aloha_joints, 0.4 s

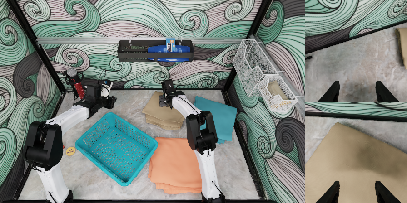R joints 18 133 110 -31 8 11, 569 -146 83, 60 4 -80, 7 -100 0, 57. L joints -12 110 79 -6 2 7, 532 181 158, 78 -21 -59, -31 -95 -8, 56. Camera -125 -63 890, 65 0 -76, 0 -100 0
[-0.215, 1.913, 1.383, -0.099, 0.041, 0.124, 0.60, 0.306, 2.318, 1.916, -0.543, 0.142, 0.195, 0.61]

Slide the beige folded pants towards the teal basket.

[-0.259, 2.132, 1.731, -0.352, 0.044, 0.186, 0.59, 0.317, 2.456, 2.027, -0.634, 0.126, 0.216, 0.59]
